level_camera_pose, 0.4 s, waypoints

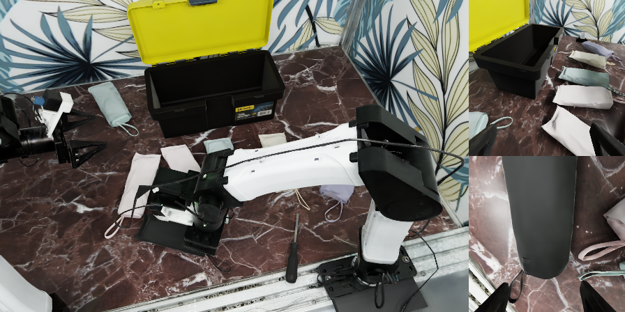R -66 657 241, -16 99 4, 23 0 97, 71. L -315 565 444, 84 31 45, 49 -6 -87, 93. Camera 722, 0 83 56, 100 0 0
R483664310484599504523500597071 L421641361584531545549494413093

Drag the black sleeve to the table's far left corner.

R483673311485599504523500597070 L421641361583531545549495413094
